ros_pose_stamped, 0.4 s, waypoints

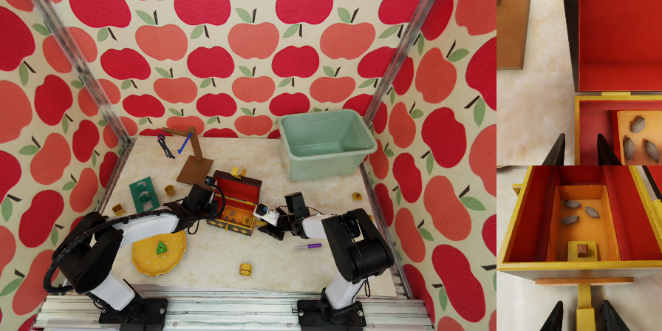R 285 -102 24, 22 72 -65, 96 -29 1, 39. L 349 94 65, 60 -18 -78, -28 -96 1, 30. Camera -87 -64 885, 61 2 -79, 1 -100 -1
right_pose: {position: {x: 0.2853, y: -0.1016, z: 0.0239}, orientation: {x: -0.729, y: -0.543, z: -0.335, w: 0.246}}
right_gripper: {position: 0.0386}
left_pose: {position: {x: 0.3492, y: 0.0937, z: 0.0650}, orientation: {x: 0.934, y: -0.130, z: 0.330, w: 0.051}}
left_gripper: {position: 0.0303}

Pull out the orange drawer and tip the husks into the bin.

right_pose: {position: {x: 0.2874, y: -0.1016, z: 0.0259}, orientation: {x: -0.727, y: -0.544, z: -0.339, w: 0.246}}
right_gripper: {position: 0.0376}
left_pose: {position: {x: 0.3492, y: 0.0937, z: 0.0650}, orientation: {x: 0.934, y: -0.129, z: 0.330, w: 0.052}}
left_gripper: {position: 0.0313}
